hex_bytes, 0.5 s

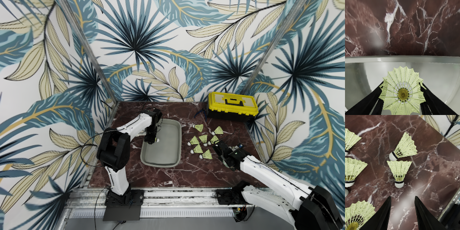R 359 728 230, 41 85 32, 67 -5 -74, 47. L -133 724 363, -11 99 -2, 7 3 100, 59. Camera 798, 1 78 62, 100 -2 0

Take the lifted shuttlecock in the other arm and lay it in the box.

8037FAA337FE7F58267E47E380292D7E67FA7F87DF
